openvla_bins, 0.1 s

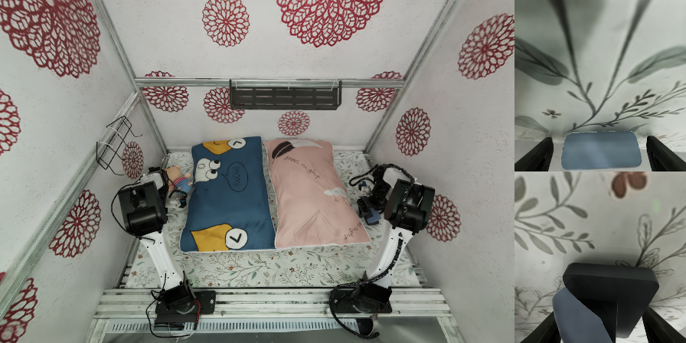R 511 193 983, 1 78 63, 99 -8 8, 73. L -453 195 970, -38 70 61, 36 72 -60, 88. Camera 892, 1 -64 -77

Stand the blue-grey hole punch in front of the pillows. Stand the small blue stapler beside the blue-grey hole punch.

128 128 128 128 128 128 199 128 128 128 128 128 128 240
